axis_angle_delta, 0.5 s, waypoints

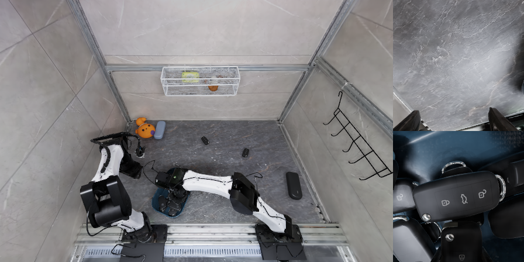R 156 150 47, 6 3 -100, 79 -61 3, 33. L 244 394 126, -1 1 -100, -38 -92 0, 68. Camera -118 71 887, 65 0 -76, 0 -100 0

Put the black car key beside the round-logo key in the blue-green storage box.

right position: 0.1 -0.1 3.2; rotation: 0.99 -0.13 -0.04 0.2; gripper: 4.8
left position: 0.0 0.0 0.0; rotation: 0.45 0.40 0.80 0.5; gripper: 6.8
